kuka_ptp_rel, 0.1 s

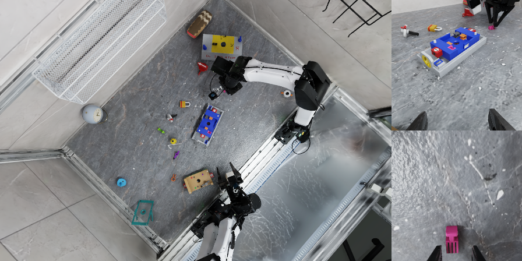R joints 14 116 81 -53 0 -67, 369 -218 29, 3 0 -100, 99 -17 3, 30. L joints -96 70 8 20 -62 -39, 122 81 80, 84 -44 -31, -46 -89 0, 61. Camera 289 91 928, 5 -5 -100, -73 -68 0

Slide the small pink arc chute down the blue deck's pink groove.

R: PTP_REL {A1 -0.01, A2 0.11, A3 0.14, A4 -0.14, A5 0.07, A6 -0.01}
R: GRIP(29.4)
L: GRIP(60.4)
